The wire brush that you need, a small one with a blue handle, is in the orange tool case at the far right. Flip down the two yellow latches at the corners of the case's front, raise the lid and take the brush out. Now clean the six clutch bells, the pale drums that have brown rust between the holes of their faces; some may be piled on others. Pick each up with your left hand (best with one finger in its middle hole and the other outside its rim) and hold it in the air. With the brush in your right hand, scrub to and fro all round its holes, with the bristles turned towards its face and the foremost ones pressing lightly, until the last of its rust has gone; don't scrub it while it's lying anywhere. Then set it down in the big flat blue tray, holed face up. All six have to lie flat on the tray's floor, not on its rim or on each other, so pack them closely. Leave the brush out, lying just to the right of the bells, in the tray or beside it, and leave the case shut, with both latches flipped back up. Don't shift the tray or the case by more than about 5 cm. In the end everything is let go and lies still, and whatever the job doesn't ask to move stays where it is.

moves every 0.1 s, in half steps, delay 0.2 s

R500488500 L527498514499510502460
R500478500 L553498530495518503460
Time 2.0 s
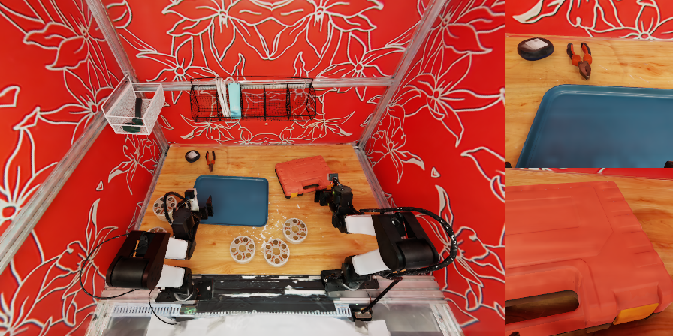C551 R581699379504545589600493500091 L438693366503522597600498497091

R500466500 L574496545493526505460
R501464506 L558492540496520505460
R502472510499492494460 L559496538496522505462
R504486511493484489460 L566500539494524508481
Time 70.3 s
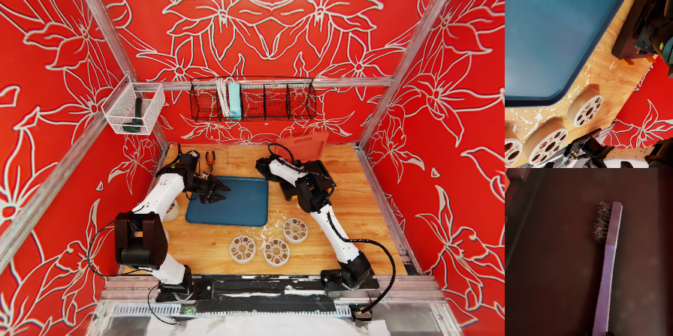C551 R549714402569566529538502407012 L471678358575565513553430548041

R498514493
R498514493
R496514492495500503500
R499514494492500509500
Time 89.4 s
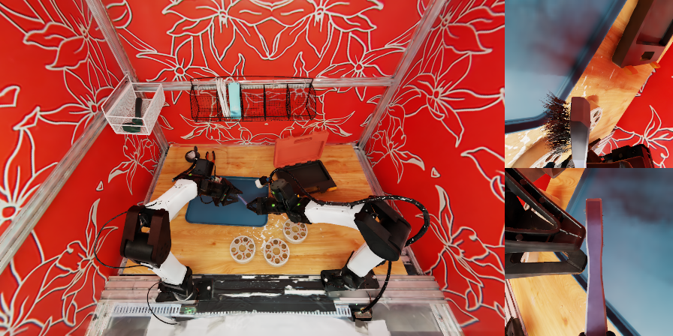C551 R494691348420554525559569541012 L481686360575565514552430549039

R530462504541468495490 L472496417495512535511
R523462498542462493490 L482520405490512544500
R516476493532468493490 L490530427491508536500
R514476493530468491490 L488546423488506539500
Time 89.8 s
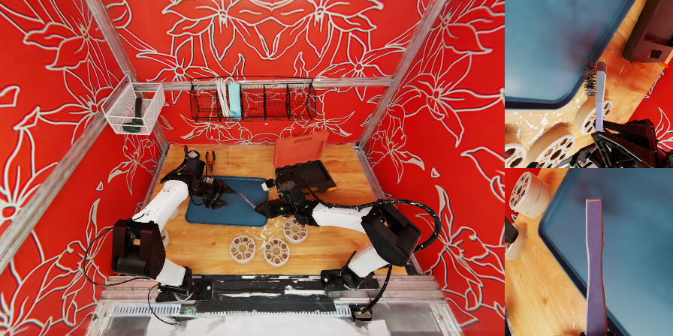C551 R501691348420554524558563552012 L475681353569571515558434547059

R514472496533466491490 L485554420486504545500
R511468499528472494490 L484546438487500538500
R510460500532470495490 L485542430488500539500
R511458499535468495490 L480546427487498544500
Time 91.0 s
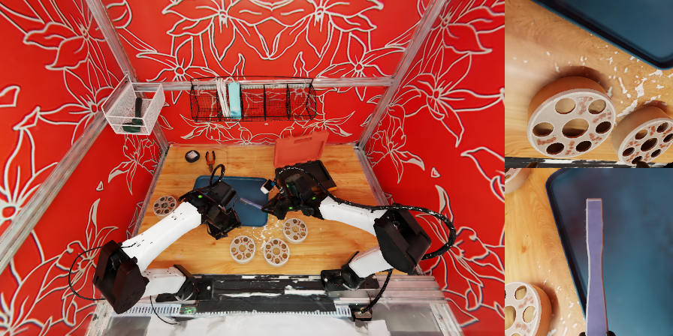C551 R507688347421560515537527589012 L478692322526596504588475541059

R508468496523476498490 L476540460492492538500
R508468496520480498490 L475540464494492536500
R507466498516482500490 L476538467493496533500
R506466499514484501490 L475534474493496531500
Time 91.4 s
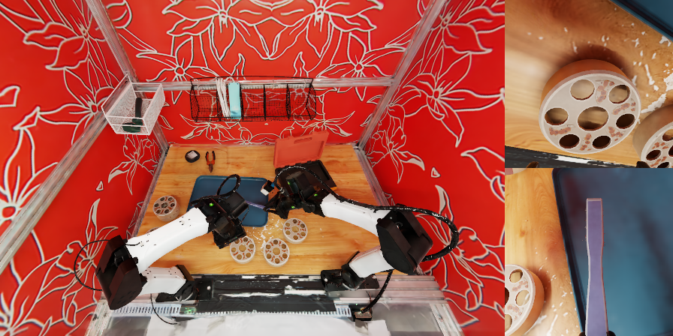C551 R509687347422562513530518594012 L480695316516599503590484540059

R506466499513486503490 L474530478494496529500
R503468500510488503490 L474528478494496526500
R507466498517482501490 L473522483495496522500
R510462498523478498490 L472520487495496519500
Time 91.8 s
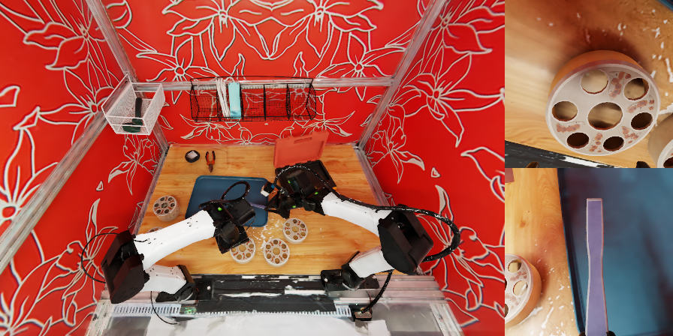C551 R510687346423563512525512596012 L480698313508600502591491541059

R511460499525476498490 L472518490495498519500
R508464499518480500490 L472518490495498519500
R506470499512486502490 L472518490495500519500
R503474497505490504490 L472518490493500518500
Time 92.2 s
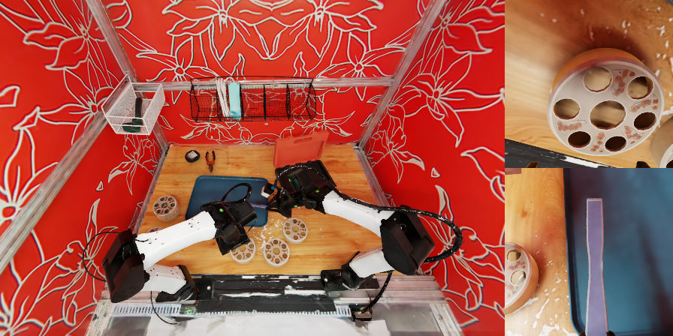C551 R511685347424564511518503598012 L480698313508600503590492542059

R501474496503494505490 L476516491496500515500
R500474497502494507490 L482510493497500510500
R500474500502496507490 L490504497
R500474500502496504490
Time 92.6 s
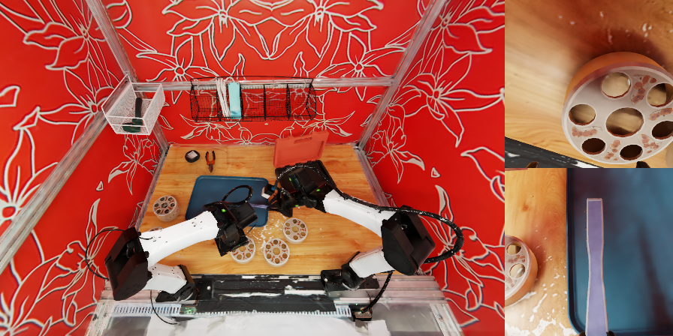C551 R512685346425565511515501599012 L478700312501600501591498542059

R498480499
R500490497
hold
R501506498
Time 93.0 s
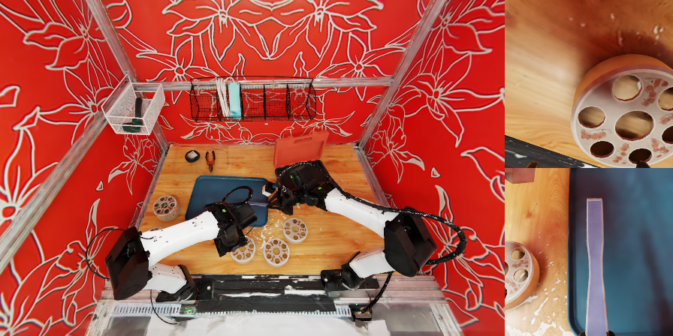C551 R511681347423562510513499599012 L477700311499600500591501542059

R500506500
R500504500
R502504501
R502504501
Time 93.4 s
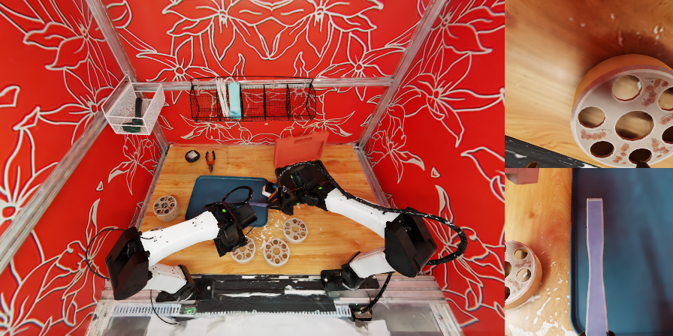C551 R511681346423563510512500599012 L477700311499600500591501542059

R502504501
R500504500
R500504500
hold
R502504501
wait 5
L507520501
L512536502
L512540502
L510538503
L511532506
L507530504
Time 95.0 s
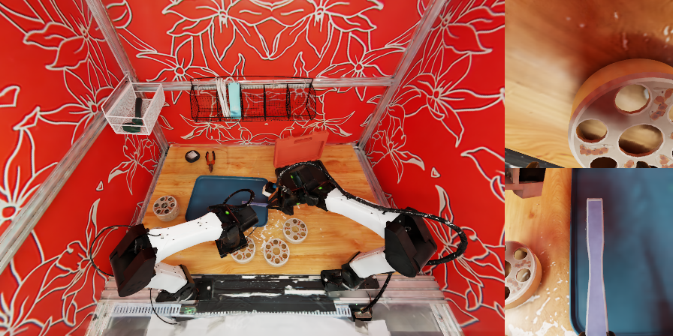C551 R511681346423563510512500599012 L477705311498600499591502542059

L506522502
L506516502
L506516502
L503520500
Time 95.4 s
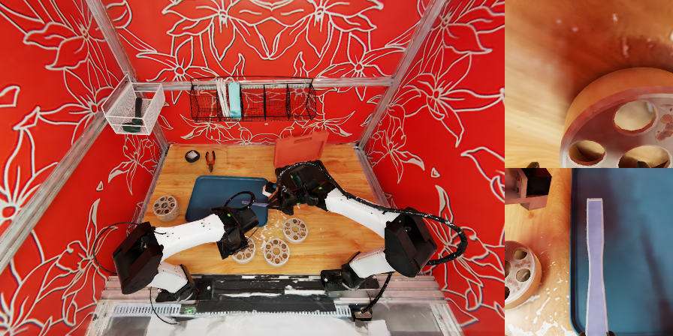C551 R512681346423563510512500599012 L478709312499600500591501542059

L501522498
L501522498
L503516500
L503510500
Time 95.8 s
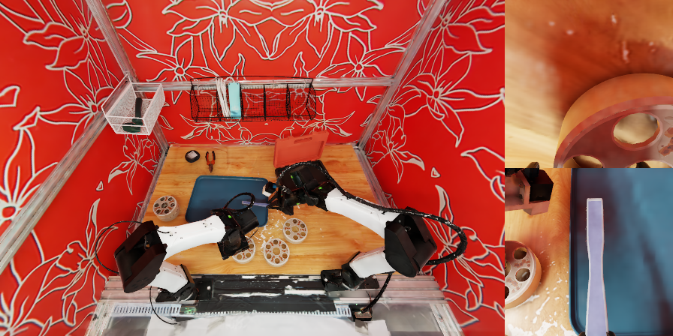C551 R512681346423563510513500599012 L478712312499600500591501542059

L503504500
hold
hold
hold
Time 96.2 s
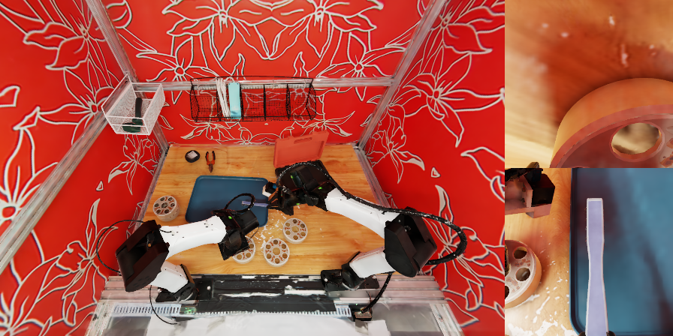C551 R512682346423563510513500599012 L478713312500600500591500542059

hold
hold
L500500500500500500461
L500500500500500500461
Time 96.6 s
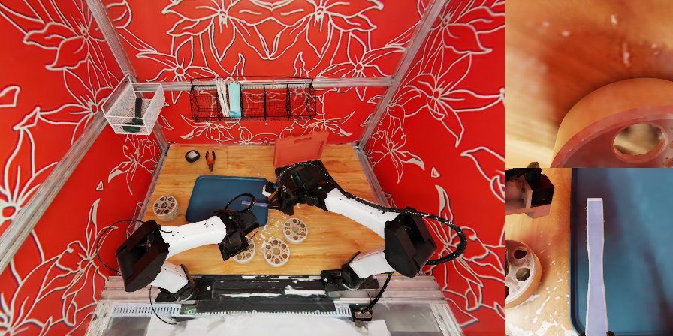C551 R512682346423563510513500599012 L478713312500600500591500542059

L500500500500500500478
L499500502500500500480
L500500500500500500480
L500500500500500500480
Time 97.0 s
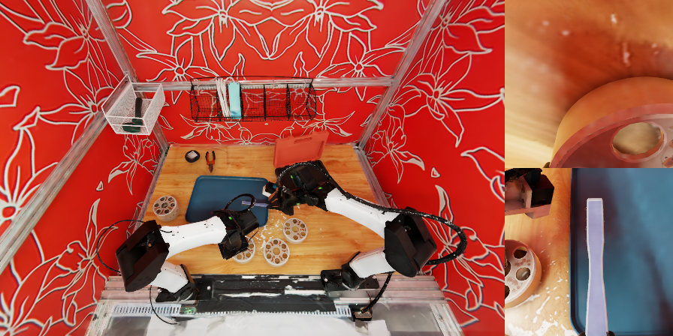C551 R512682346423563510513500599012 L478713312500600500591500542041

L500470500
L498440499
L498412499
L506416505
L509406518505508491490
L501404524505514494490
L497404526504518495490
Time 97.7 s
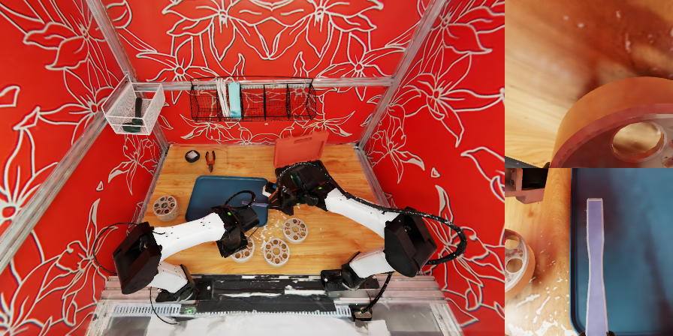C551 R512682346423563510513500599012 L478705311497600499591503542041

L490424546505530494490
L482448560504542495490
L474468572503552497490
L479478579504560495490
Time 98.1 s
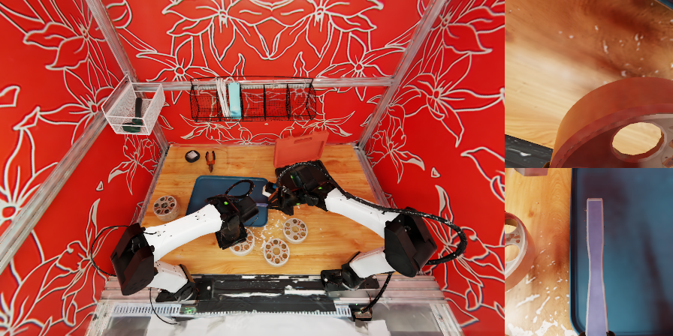C551 R512682346423563510513500599012 L477696316498600499594502535041

L484484583505564494490
L488482586506566492490
L492482592508568491490
L494480596510568490490
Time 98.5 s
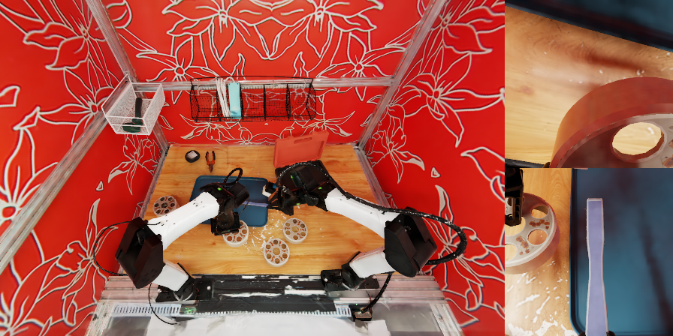C551 R512682346423563510513500599012 L470697327496600496599505511041

L491482596510568490490
L489480595510568490490
L488482596512568492490
L489480592512564492490
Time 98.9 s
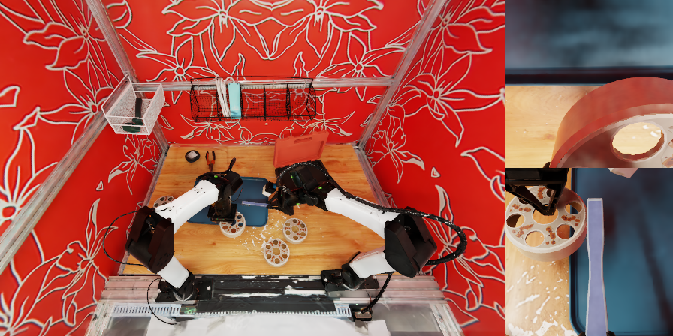C551 R512682346423563510513500599012 L467698339497600496598503483041

L494480570511550493490
R485502490 L497478557511540493490
R474504484 L500476547509532495490
R468506482 L501476543508528494490
